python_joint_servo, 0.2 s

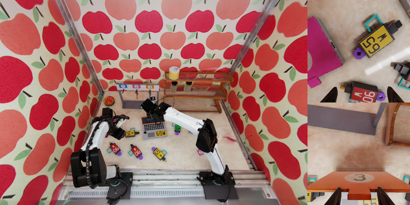R joints 53 125 117 -56 24 41, 368 74 159, 56 8 -82, 12 -99 -1, 52. L joints 8 77 53 -56 8 37, 254 314 101, 20 -12 -97, -49 -87 0, 69. Camera -131 77 889, 64 0 -77, -1 -100 0
right.servo_j([0.927, 2.186, 2.042, -0.984, 0.417, 0.708])
right.gripper.move(0.052)
left.servo_j([0.140, 1.341, 0.929, -0.969, 0.137, 0.639])
left.gripper.move(0.069)

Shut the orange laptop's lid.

right.gripper.move(0.011)
left.gripper.move(0.070)
